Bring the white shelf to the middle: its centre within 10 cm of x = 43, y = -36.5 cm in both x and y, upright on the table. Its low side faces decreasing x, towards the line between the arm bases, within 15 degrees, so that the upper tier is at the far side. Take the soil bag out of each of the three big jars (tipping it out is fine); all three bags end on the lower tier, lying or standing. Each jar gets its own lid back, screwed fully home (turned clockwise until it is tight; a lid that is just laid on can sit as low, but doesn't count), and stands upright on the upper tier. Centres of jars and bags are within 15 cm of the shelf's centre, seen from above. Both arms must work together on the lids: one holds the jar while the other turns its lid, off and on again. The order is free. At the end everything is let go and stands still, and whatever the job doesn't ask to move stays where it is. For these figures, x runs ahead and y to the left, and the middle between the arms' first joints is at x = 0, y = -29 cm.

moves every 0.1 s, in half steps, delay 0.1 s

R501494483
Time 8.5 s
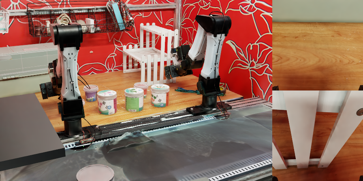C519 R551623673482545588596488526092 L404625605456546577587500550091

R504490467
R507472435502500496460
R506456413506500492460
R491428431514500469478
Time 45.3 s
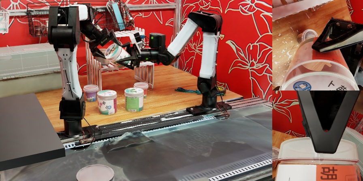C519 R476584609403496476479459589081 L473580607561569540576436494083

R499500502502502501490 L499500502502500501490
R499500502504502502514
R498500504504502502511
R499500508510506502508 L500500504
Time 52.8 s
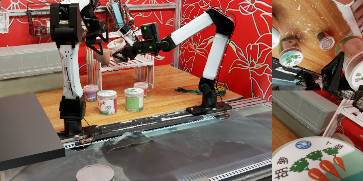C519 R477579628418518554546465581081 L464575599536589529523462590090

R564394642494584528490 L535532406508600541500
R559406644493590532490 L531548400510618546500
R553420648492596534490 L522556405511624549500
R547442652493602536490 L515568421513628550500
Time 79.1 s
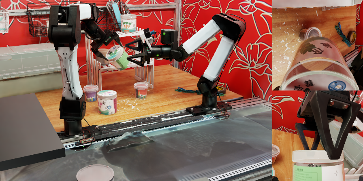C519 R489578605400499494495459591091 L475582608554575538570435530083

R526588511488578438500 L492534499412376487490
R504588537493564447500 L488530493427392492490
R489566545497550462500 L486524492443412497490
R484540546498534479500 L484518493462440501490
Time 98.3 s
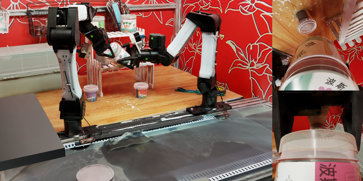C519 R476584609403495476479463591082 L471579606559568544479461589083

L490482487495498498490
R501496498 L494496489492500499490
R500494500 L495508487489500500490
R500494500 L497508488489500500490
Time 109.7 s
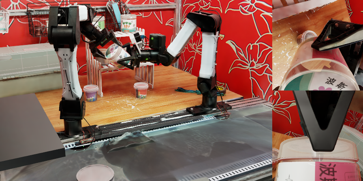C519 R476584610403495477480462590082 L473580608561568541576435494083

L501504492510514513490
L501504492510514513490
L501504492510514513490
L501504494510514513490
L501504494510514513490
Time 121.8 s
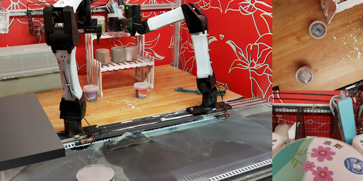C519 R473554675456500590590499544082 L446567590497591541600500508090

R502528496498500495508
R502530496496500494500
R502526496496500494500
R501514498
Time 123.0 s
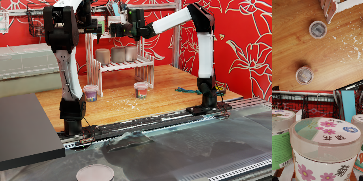C519 R478559662454504589589497546090 L446567590497591541600500508090

R564460410501506503500
R552478436501508498500
R533494469500508496500
R522502486498508495500
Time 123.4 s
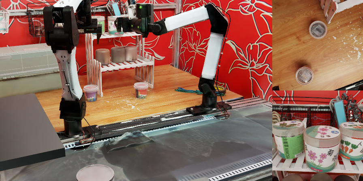C519 R485551647454500589589500546090 L446567590497591541600500508090

R516500494498506495500
R513496495
R511494494
R510492493
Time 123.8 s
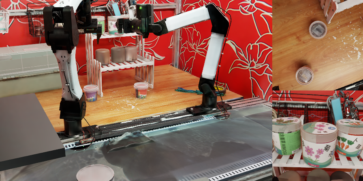C519 R487553646456502590590498544090 L446567590497591541600500508090

R509490495
R508488497
R505490498
R501496498
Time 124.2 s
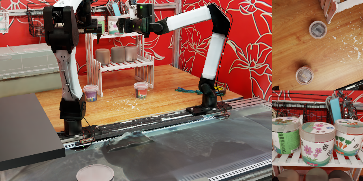C519 R488552646457502590590497543090 L446567590497591541600500508090

hold
hold
hold
hold
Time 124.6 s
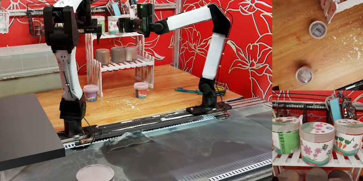C519 R488552646457502590590498543090 L446567590497591541600500508090

hold
hold
hold
hold
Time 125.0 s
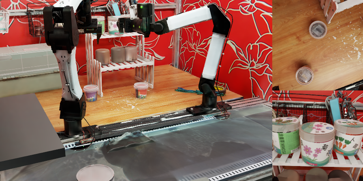C519 R488552646457502590590498543090 L446567590497591541600500508090

hold
hold
hold
hold
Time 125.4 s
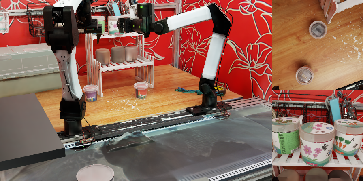C519 R488552646457502590590498543090 L446567590497591541600500508090

done
